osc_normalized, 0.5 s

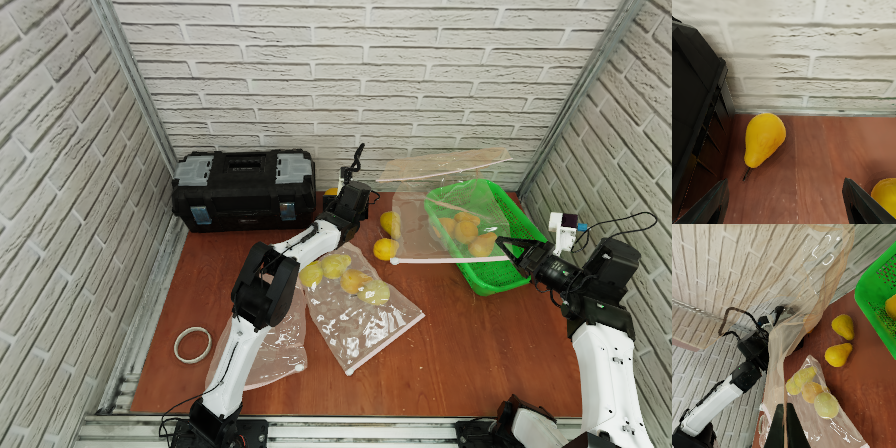R 312 -285 304, 77 61 -18, 19 -49 -85, 1. L 588 35 134, 88 2 -47, 3 -100 1, 80. Camera -120 64 895, 63 0 -78, 0 -100 1

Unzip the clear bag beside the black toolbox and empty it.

[0.000, 0.000, 0.000, 0.000, 0.000, 0.000, 1.00, 0.065, 0.008, -0.064, 0.006, 0.015, 0.056, -0.74]
